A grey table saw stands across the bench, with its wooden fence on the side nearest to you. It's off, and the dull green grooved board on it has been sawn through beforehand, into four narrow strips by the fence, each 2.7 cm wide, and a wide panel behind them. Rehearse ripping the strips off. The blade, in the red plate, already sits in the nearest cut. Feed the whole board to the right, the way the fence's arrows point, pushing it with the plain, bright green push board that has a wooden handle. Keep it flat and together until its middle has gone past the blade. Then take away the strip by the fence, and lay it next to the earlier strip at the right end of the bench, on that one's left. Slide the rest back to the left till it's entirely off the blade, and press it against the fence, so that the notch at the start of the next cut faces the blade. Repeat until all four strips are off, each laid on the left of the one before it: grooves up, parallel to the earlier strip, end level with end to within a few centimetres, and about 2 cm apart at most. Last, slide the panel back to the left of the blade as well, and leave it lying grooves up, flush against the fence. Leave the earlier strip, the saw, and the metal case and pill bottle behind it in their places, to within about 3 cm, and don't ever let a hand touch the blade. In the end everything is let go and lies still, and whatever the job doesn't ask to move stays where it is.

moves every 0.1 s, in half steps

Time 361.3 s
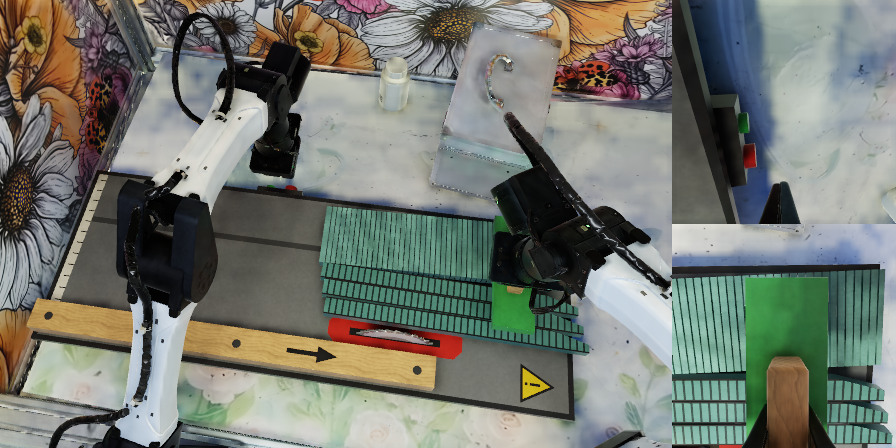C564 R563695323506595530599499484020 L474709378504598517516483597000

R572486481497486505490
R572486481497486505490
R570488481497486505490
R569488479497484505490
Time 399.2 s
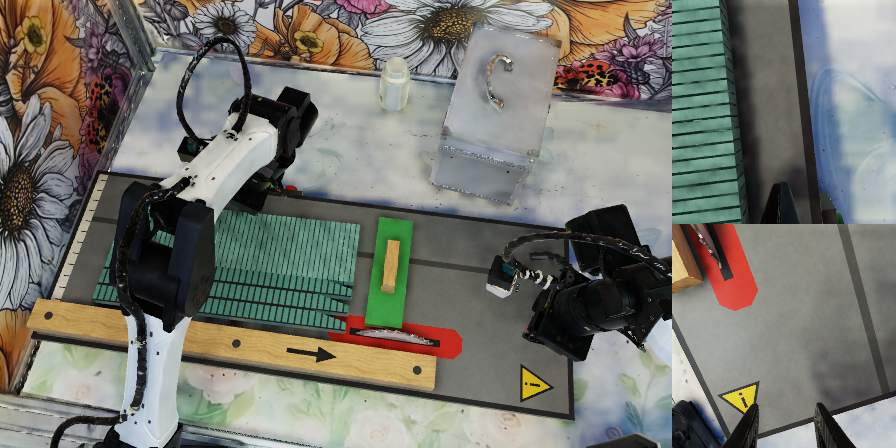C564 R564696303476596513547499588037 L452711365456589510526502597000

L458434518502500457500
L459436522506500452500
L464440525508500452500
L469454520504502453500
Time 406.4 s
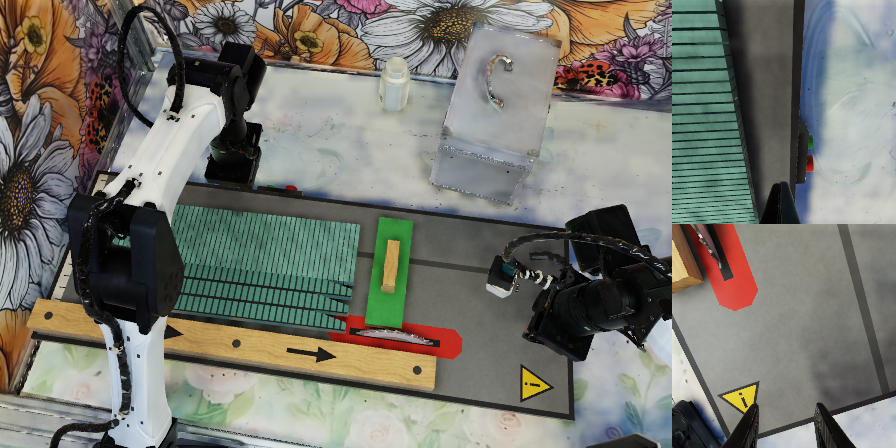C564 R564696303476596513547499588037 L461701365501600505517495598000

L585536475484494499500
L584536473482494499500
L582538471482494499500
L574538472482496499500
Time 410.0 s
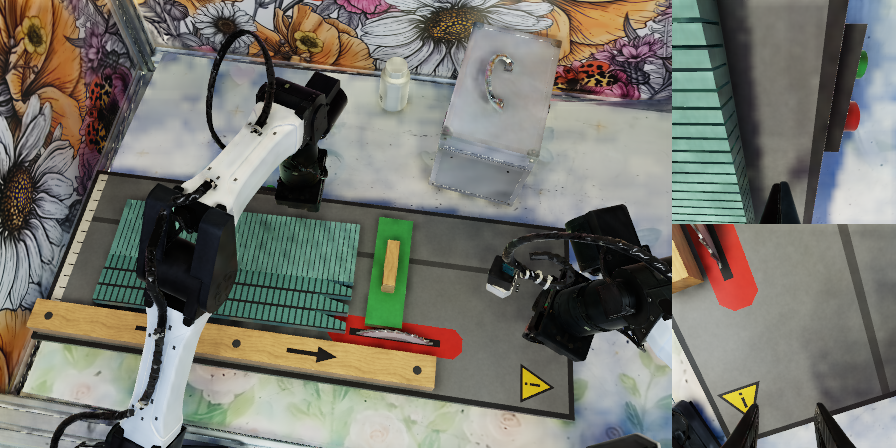C564 R564696303476596513547499588037 L485712360502600497516503599000

L559452500532496496500
L559472491524496498500
L552492493518496499500
L538502497514494499500
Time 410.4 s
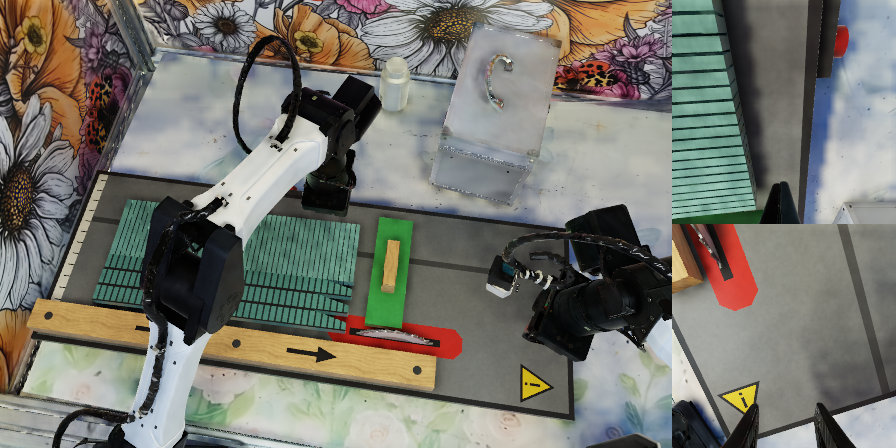C564 R564696303476596513547499588037 L496708357505600507518492598000

L518500501510494500500
L509502504508494501500
L503508506508494501500
L503512504507496503500
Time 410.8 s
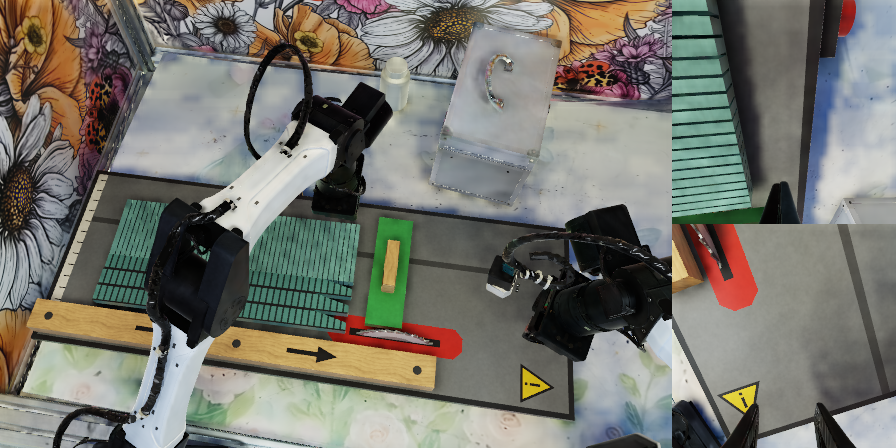C564 R564696303476596513547499588037 L498709357505599510517490598000

L498510502507496503500
L497506505507496503500
L494512501
L494514499503498504500
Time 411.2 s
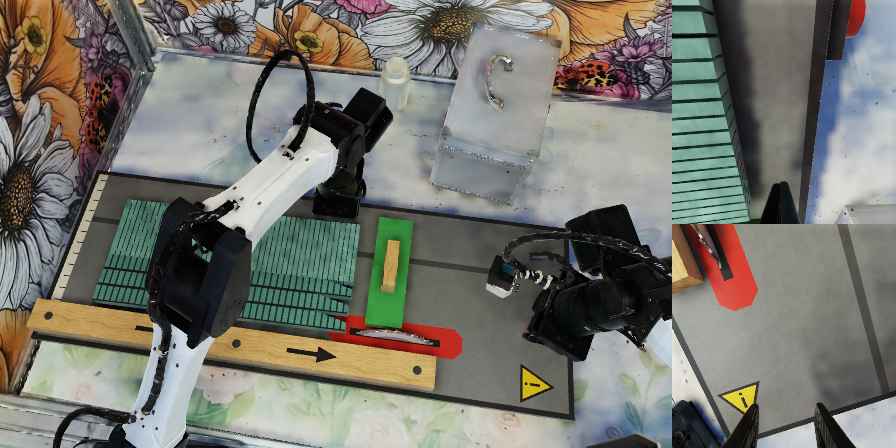C564 R564696303476596513547499588037 L499712357505599510516489598000

L494514499
L494508501
L494506499
L494500501
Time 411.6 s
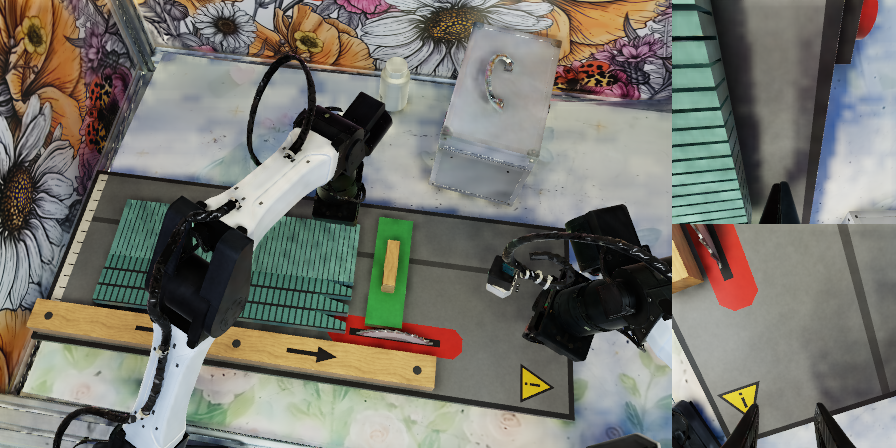C564 R564696303476596513547499588037 L498713357505599510516489598000

L494498501
L494498501
L494498501
L494496499
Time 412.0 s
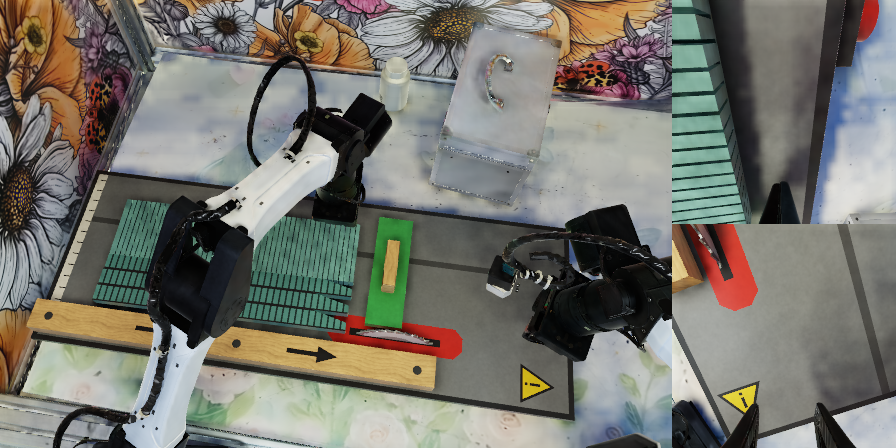C564 R564696303476596513547499588037 L498714357504599510516489598000

L496494501
L500492500
L502490502
L502492502
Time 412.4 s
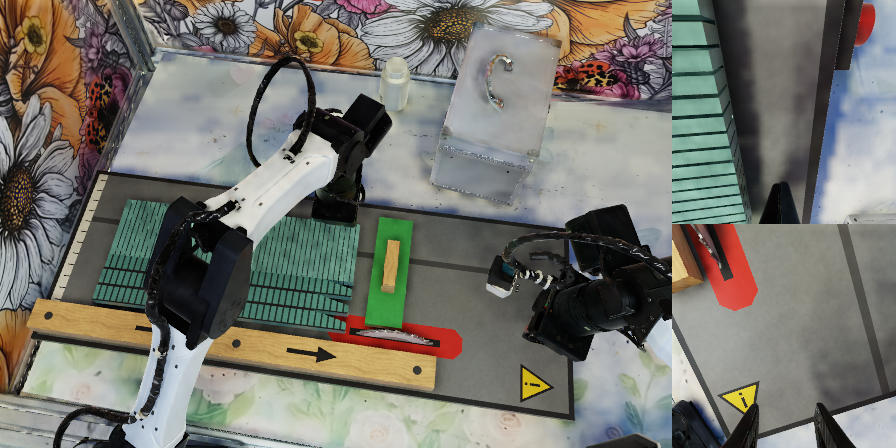C564 R564696303476596513547499588037 L498713357503599512516488598000

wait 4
L500504498
L500508498498500500500
L500508498
L500508498
L500508498
L500508498
L500508498
L500508498
L500508498
L500506498
L500506498
L500506500
L500504500
L500504500
L500504500
L500504500
L500504500
L500504500
L500504498
L502504498
L495506474486500502500
L487508450475502507500
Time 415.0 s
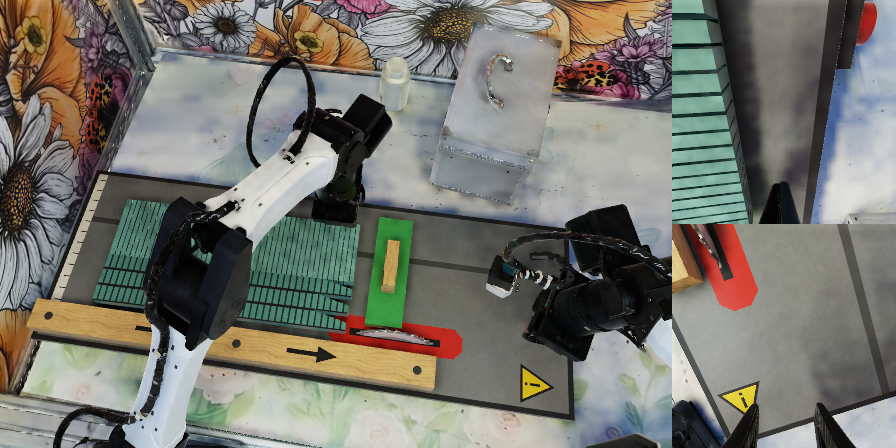C564 R564696303476596513547499588037 L497714356503599510516490598000

L482508432467502508500
L480504422465502510500
L482498424467502510500
L477498409460504513500
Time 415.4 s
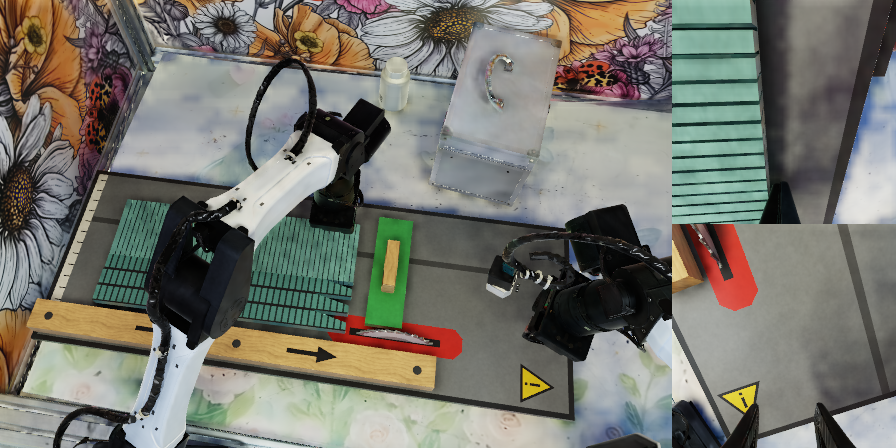C564 R564696303476596513547499588037 L497714353502600505516495599000

L475496395454504514500
L470494379446504516500
L469496373444504514500
L468496368440504515500
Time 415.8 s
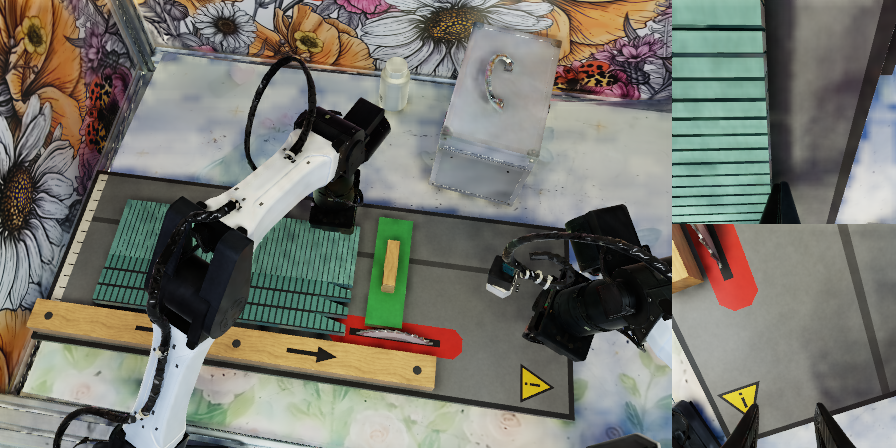C564 R564696303476596513547499588037 L496714352502600502515497599000

L467496364438504515500
L466494358436502516500
L465494364440502517500
L464496370442504517500
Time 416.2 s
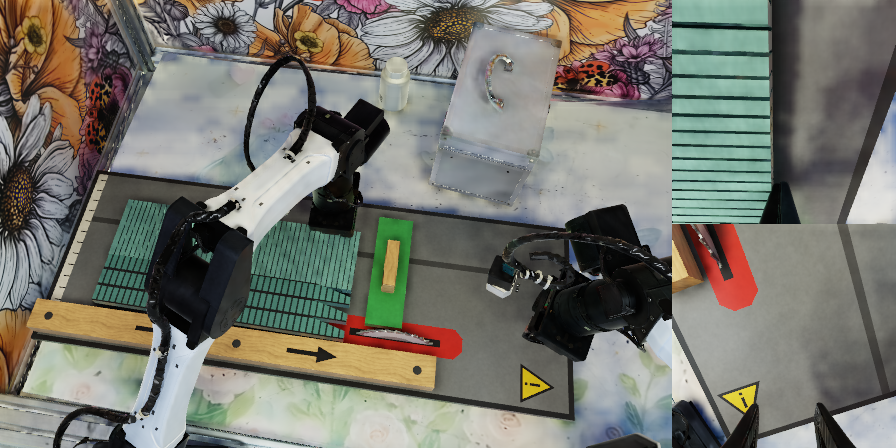C564 R564696303476596513547499588037 L497713350503600498516501599000

L470500400456504514500
L476504425468502512500
L476504425468502512500
L482504444475502509500
L484504458481502507500
L486506466485502507500
L489506475489502506500
L493506485492502503500
L494506491496502503500
L495506497498502502500
L498506502500500502500
L499506506504500501500
L502506512506500501500
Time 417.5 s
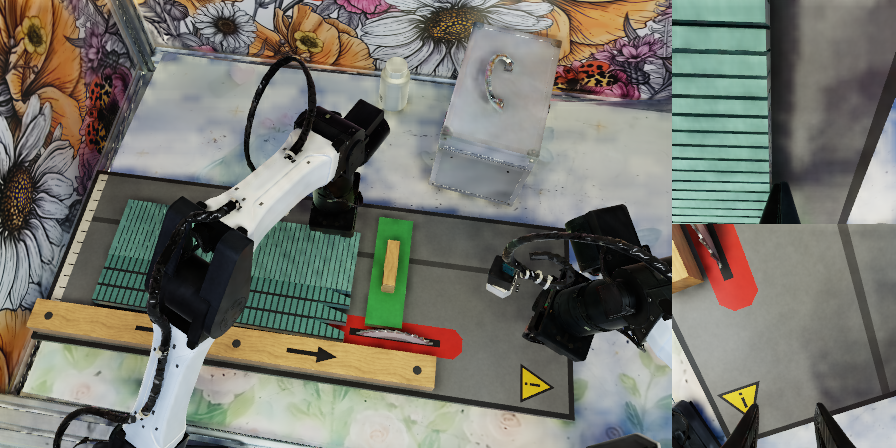C564 R564696303476596513547499588037 L497714350503600498516501599000

L501504514508500501500
L500502510
L497504507
L494502503
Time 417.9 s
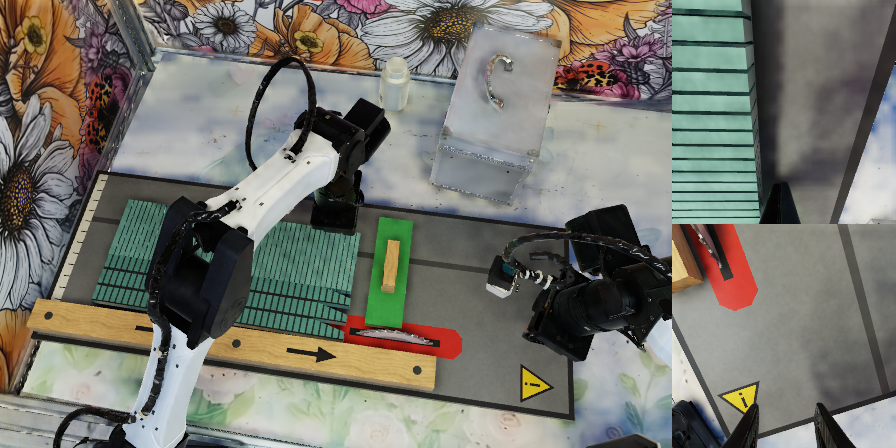C564 R564696303476596513547499588037 L498714351505600501516499599000

L494502501
L494502501
L494502501
L494500501
